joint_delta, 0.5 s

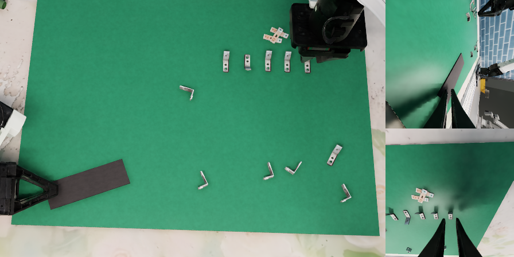R joints 7 122 94 -63 0 9, 397 -259 35, -2 0 -100, -5 -100 0, 19. L joints -9 88 19 3 56 -15, 197 132 19, 8 -85 -52, -18 -52 83, 6. Camera 1 -3 854, 32 -8 -94, -4 -100 7

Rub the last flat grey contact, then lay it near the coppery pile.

R485282248542501674504 L499503500486495503501
